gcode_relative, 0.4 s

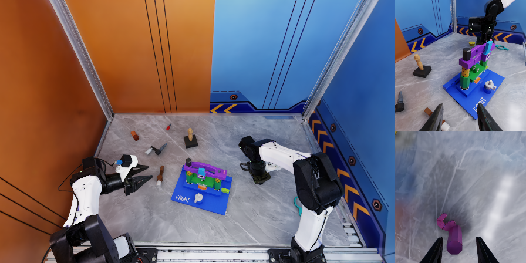R 316 -220 31, 5 -25 -97, -96 -27 2, 38. L 245 244 205, 45 -86 -25, -88 -47 0, 44. Camera -135 49 872, 66 1 -75, 1 -100 -1

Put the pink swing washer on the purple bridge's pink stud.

T1 G91 G1 X-0.3 Y0.1 Z0.9 A0.0 B0.0 C0.0 S38.0
